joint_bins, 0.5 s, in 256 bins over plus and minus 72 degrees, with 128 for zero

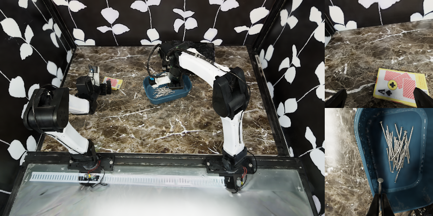R joints 37 116 102 -70 1 -63, 338 -56 115, 10 7 -99, 98 15 11, 2. L joints 4 92 25 45 1 9, 403 324 80, 92 4 -40, -1 -99 -12, 95. Camera -193 -35 842, 50 3 -87, 3 -100 -2

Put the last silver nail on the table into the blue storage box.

122 163 161 120 127 115 0 128 128 128 128 128 128 255
